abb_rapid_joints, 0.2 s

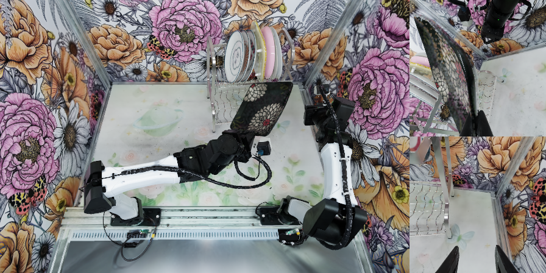R joints -18 66 59 -21 -11 -18, 361 -395 286, 88 -10 -47, -1 -98 18, 40. L joints -75 86 77 -6 -27 41, 196 -124 357, 67 -71 -23, -60 -33 -73, 6. Camera -153 30 951, 50 -1 -87, -1 -100 1
T_ROB_R: MoveAbsJ [-18.5,65.8,58.9,-21.3,-10.9,-17.9], vmax, fine, tool0;
T_ROB_R: g_MoveTo 39.7;
T_ROB_L: MoveAbsJ [-74.8,85.9,77.3,-6.5,-27.3,41.2], vmax, fine, tool0;
T_ROB_L: g_MoveTo 6.0;

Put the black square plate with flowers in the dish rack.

T_ROB_R: MoveAbsJ [-17.5,59.6,50.6,-19.5,-0.7,-15.7], vmax, fine, tool0;
T_ROB_R: g_MoveTo 40.4;
T_ROB_L: MoveAbsJ [-73.3,85.5,88.4,-11.0,-35.5,29.3], vmax, fine, tool0;
T_ROB_L: g_MoveTo 0.0;
